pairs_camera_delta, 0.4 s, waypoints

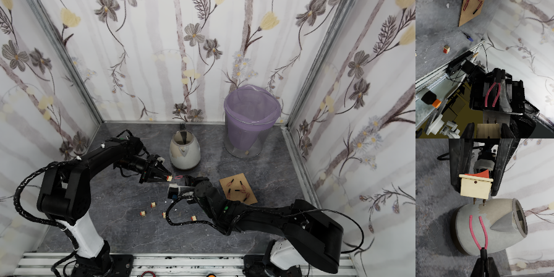R -78 157 771, -54 -39 75, 25 -92 -30, 4. L -157 146 754, 92 38 7, 38 -88 -29, 21. Camera 864, 2 -65 -76

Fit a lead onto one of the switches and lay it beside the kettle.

R: position x=-12 y=-5 z=-11 rotation rx=+0.7 ry=-1.6 rz=-0.6 grip=-4 | L: position x=+1 y=+0 z=-1 rotation rx=-0.1 ry=+0.1 rz=-0.5 grip=-21
